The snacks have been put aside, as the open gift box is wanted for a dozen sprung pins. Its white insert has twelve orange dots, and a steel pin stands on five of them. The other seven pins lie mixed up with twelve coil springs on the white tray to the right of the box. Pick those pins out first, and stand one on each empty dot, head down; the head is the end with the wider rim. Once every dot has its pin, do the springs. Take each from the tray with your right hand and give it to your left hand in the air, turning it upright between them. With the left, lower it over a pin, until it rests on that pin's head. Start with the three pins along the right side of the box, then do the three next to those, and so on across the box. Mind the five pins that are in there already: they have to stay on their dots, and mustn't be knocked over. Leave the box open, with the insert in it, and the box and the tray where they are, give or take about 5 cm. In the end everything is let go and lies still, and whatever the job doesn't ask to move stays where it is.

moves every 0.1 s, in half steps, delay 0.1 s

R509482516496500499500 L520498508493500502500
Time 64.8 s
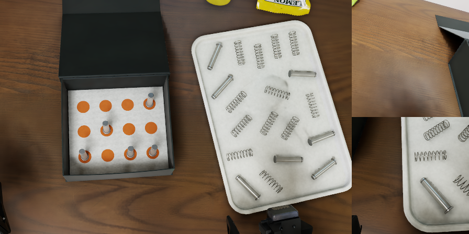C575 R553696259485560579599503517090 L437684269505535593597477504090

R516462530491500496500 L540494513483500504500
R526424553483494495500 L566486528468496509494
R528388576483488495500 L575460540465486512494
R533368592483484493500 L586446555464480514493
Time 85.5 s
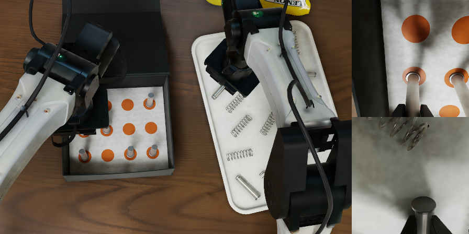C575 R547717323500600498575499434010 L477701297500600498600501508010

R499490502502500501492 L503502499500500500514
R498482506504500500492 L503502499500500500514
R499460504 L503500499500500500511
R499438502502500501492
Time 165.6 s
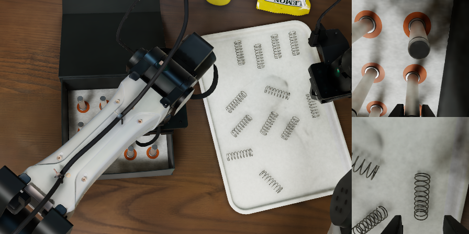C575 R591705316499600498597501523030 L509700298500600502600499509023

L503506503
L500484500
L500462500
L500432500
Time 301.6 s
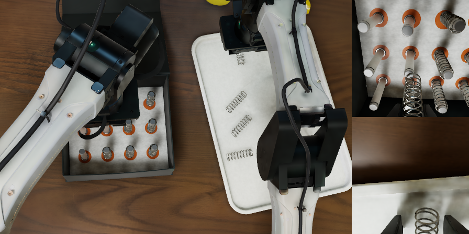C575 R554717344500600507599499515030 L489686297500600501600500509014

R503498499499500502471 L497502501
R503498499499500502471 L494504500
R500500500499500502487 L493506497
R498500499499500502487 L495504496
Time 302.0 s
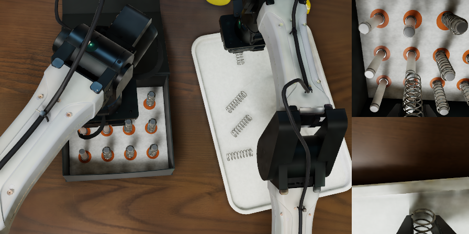C575 R553717344500600508599499515014 L488687297500600501600500509014

R498500499499500502487 L499504497
hold
hold
hold
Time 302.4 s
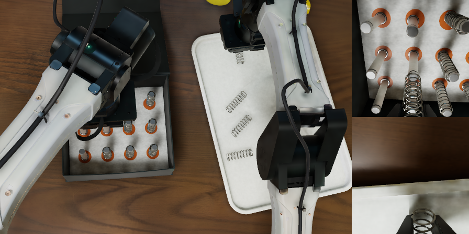C575 R553717344500600508599499515014 L488687297500600501600500509014

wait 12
L501504498
L499508497
L499510497
L499510497
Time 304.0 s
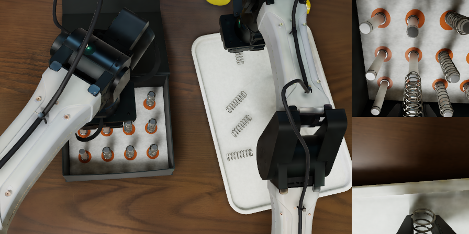C575 R553717344499600507599500515014 L488688297500600501600500509014

L501510498
L501510498
L501506498
hold
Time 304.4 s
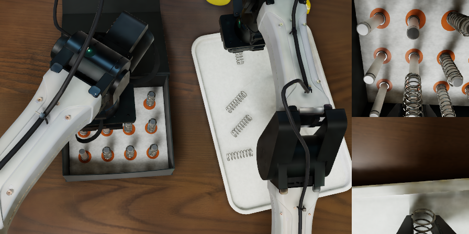C575 R553717344499600507599500515014 L488690297500600501600500509014

hold
hold
R499492502 L500516500
R500482504503500499490 L500532500
R500460500506502500490 L500544496
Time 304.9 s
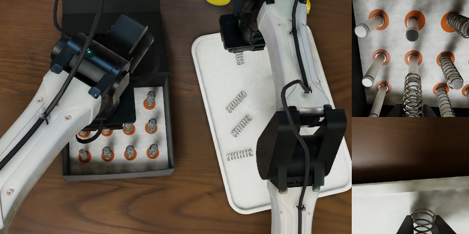C575 R553716344499600507599500515014 L488692297501600502600499509014

R500440494508502501490 L500546494
R483414461499528519490 L500544496
R465382437495554539490 L500542496
R447374421487582555490 L500536494
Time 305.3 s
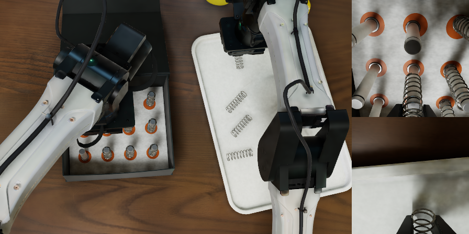C575 R551712338494600502600506507014 L488698297501600502600499509014

R438386411477598564490 L500532494
R430408404459604568490 L501522496
R424422397445606569490 L501516496
R422424398435604567490 L501514496495500502514
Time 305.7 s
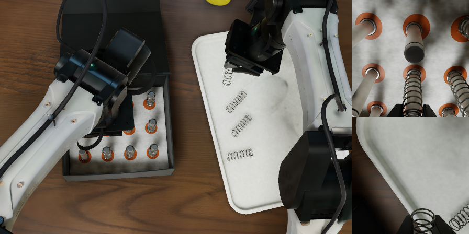C575 R543701323464593494585530457014 L488700297501600502600499509014

R420416396428602564490 L501514496495500502514
R422410398420594561490 L501512496495500502511
R423408401415588559490 L501512496
R421420417423572549490 L501486498
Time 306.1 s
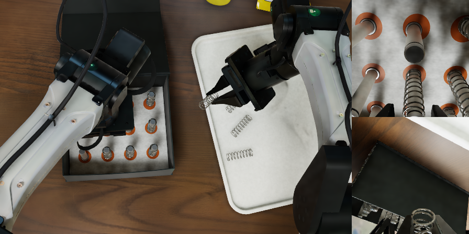C575 R532693305434573483545521413014 L488700297501600502600499509026

R418430429433558540490 L502460501
R428444453457538526490 L512422507503498493500
R434456470478522517490 L525398512508498486500
R456464481490512509490 L563382503510492452509
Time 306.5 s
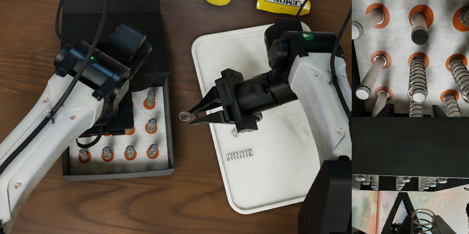C575 R523688298420558482522500402014 L487693296499600498600501509026

R474470483493506506490 L601368499515484422509
R488474487497504503490 L621360487513482413509
R490476487 L620362472504484418505
R490476487 L598426470493490446500
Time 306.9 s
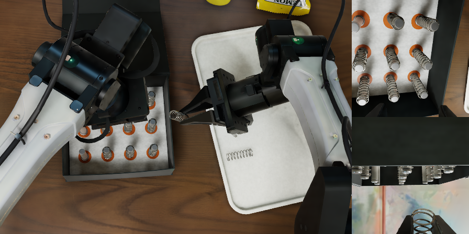C575 R521688297419556483519497402014 L502674298536593511592463514038

R490476487 L584480473488496470500
R491478490 L559516480491498486500
R496486494 L544536491492498493500
R500496496 L531550493490498498500
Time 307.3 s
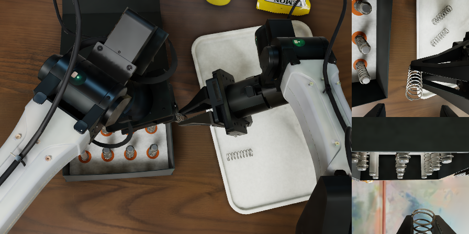C575 R519685296419556484519499402014 L513672296548587511586451515038

L526552493491498501500
L518534492494500500500
L512520492
L507512494
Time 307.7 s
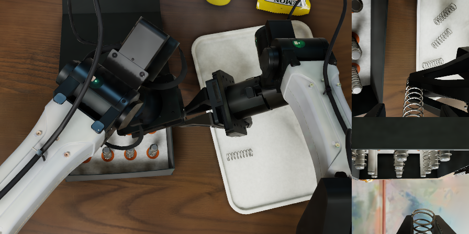C575 R519685296419556483519498402014 L516677296547588510586452517038

L507510494
L507510494
L507510494
L507508494
L504508495
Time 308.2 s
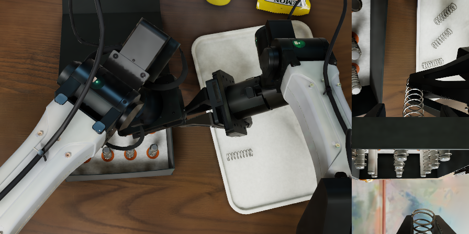C575 R519685296419556483519498402014 L516678296547588509586452517038

L503504497
hold
hold
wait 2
L499500502500500500461
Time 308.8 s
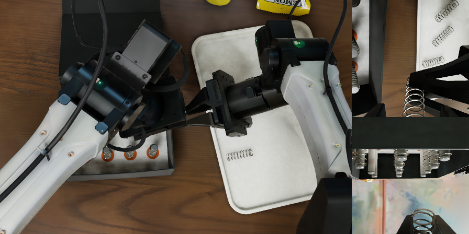C575 R519685296419556483519498402014 L517678295548588508586452518038

L499500502500500500461
L499498502500500500486
L497500501500500500487
L497500501500500500487
hold
R500500500500500500517
R502500501500500500517
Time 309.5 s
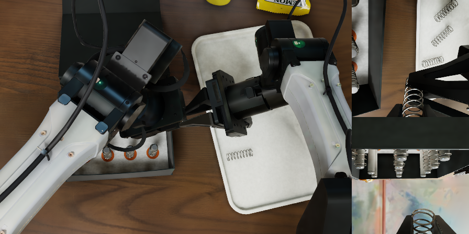C575 R519685296419556483519498402017 L517678295548587508586451517014

R524486505500500500514
R544474509503500499500
R577492528529486475500 L481502510499502513490
R603520538550472449500 L459504523501502526490
